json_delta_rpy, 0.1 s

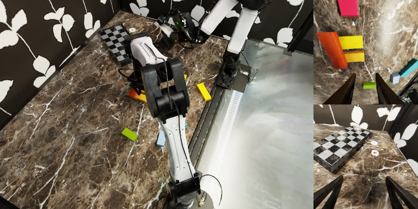R 377 -322 61, 87 -12 -48, -8 -99 11, 93. L 284 22 69, -7 7 -99, -100 6 8, 44. Camera 27 455 740, 24 -51 -83, -91 -42 0

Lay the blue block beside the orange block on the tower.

{"left": {"position": {"x": -23.4, "y": 9.8, "z": 0.5}, "rotation": {"roll": -0.1, "pitch": -0.1, "yaw": -2.0}, "grip": 0.54}}
